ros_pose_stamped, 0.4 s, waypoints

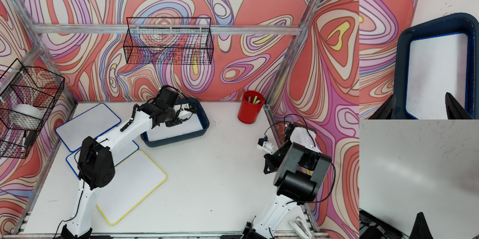R 263 -420 71, -10 29 -95, 29 -90 -31, 0. L 500 -40 173, 65 -30 -69, -76 -28 -59, 64. Camera -140 -53 883, 65 0 -76, 0 -100 0
right_pose: {position: {x: 0.2630, y: -0.4201, z: 0.0707}, orientation: {x: -0.975, y: -0.154, z: 0.028, w: 0.154}}
right_gripper: {position: 0.0000}
left_pose: {position: {x: 0.5005, y: -0.0397, z: 0.1732}, orientation: {x: -0.705, y: 0.591, z: -0.378, w: 0.101}}
left_gripper: {position: 0.0635}

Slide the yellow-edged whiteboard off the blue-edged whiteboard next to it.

right_pose: {position: {x: 0.2629, y: -0.4203, z: 0.0706}, orientation: {x: -0.976, y: -0.154, z: 0.028, w: 0.154}}
left_pose: {position: {x: 0.4812, y: -0.0361, z: 0.1568}, orientation: {x: -0.711, y: 0.611, z: -0.336, w: 0.086}}
left_gripper: {position: 0.0640}
